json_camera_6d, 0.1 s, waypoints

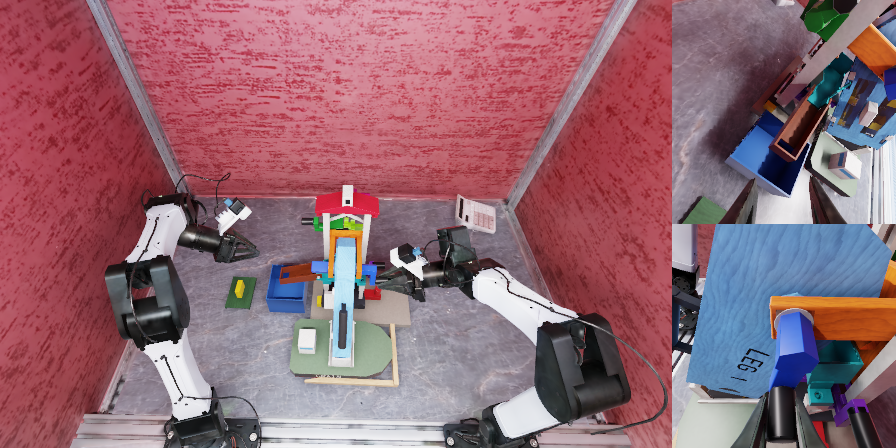R 112 135 805, -94 18 29, 4 -78 63, 19. L -211 66 858, 83 27 49, 41 29 -86, 38. Camera 898, 1 -65 -76
{"right": {"position": [0.112, 0.135, 0.805], "rotation": [-0.344, -0.600, -0.722, 0.043, -0.778, 0.626], "gripper": 0.019}, "left": {"position": [-0.211, 0.066, 0.858], "rotation": [0.376, -0.917, -0.131, 0.415, 0.293, -0.861], "gripper": 0.038}}

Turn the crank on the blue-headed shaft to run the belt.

{"right": {"position": [0.112, 0.140, 0.776], "rotation": [-0.354, -0.633, -0.689, 0.051, -0.748, 0.661], "gripper": 0.016}, "left": {"position": [-0.230, 0.083, 0.861], "rotation": [0.534, -0.816, -0.223, 0.365, 0.459, -0.810], "gripper": 0.038}}
